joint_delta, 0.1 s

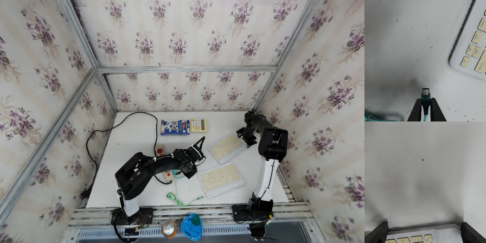R joints -10 133 103 -61 5 58, 431 -393 15, 0 -6 -100, -93 -37 3, 90. L joints -53 104 65 -37 0 -1, 217 9 38, 14 -18 -97, -80 -60 -1, 9. Camera -131 71 892, 65 -3 -76, -3 -100 1

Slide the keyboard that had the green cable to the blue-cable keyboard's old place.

R538463437513460558500 L500500500500500500491
